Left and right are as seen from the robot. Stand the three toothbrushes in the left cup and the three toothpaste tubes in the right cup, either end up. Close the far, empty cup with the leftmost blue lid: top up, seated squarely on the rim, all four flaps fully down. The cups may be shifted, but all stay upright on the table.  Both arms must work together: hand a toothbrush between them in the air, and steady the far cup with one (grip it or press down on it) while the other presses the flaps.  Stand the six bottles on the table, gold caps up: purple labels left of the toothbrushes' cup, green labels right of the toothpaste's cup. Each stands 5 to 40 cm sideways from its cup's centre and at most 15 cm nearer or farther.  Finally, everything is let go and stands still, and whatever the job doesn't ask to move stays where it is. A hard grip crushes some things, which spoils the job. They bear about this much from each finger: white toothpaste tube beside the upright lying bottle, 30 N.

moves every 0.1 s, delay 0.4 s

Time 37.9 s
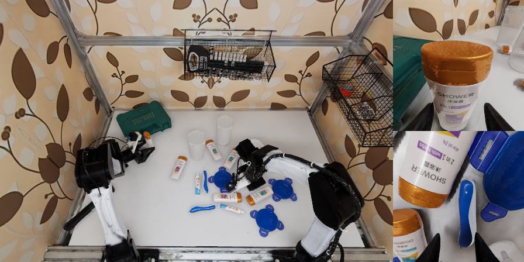C551 R548711351495600509454490588043 L439707399573521565568493427061

R499509511505501502500 L523455468507507499500
R499511510505501501500 L530454468507507499500
R499512510504501501500 L528457474508507500500
R500512510504501501494 L531458477507507500494
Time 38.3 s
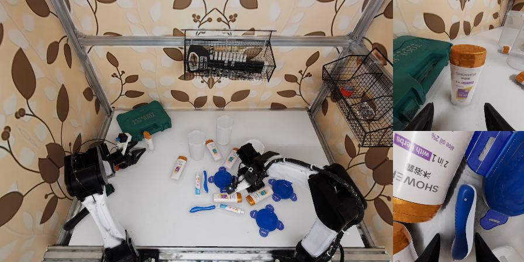C551 R547714352492599515454483587043 L431702394570522568571493430061

R500512509503501501494 L533461477506507499494
R500513509503501501488 L534464475504506499493
R502509510504501501488 L535464476504507500500
R501509509503501501488 L535464477504507500500
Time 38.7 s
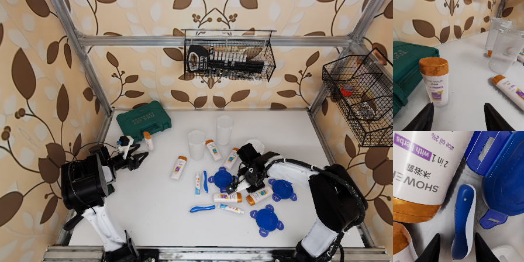C551 R547714352492598515454482587042 L437694384572521566569493428060

R500500500500500500500 L500500500500500500500
R500500500500500500504 L500500500500500500500
L495502503
L503485500506501501500
